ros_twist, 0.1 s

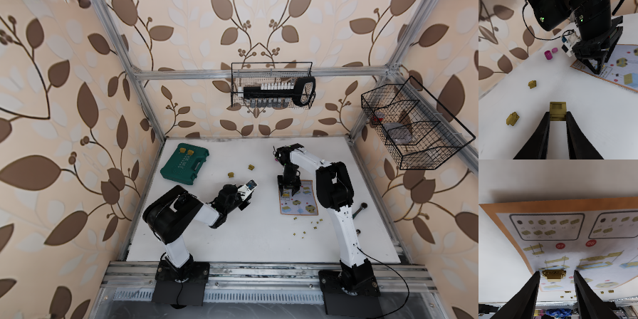R 362 -118 16, -27 -2 -96, 1 -100 1, 49. L 336 64 81, 73 -53 -43, -67 -66 -32, 24. Camera -135 51 881, 63 7 -78, 7 -100 -4

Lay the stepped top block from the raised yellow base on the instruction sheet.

right_twist: {linear: {x: 0.005, y: 0.003, z: 0.014}, angular: {x: 0.02, y: 0.00, z: -0.01}}
right_gripper: {position: 0.049}
left_twist: {linear: {x: 0.000, y: 0.000, z: 0.000}, angular: {x: 0.00, y: 0.00, z: 0.00}}
left_gripper: {position: 0.000}
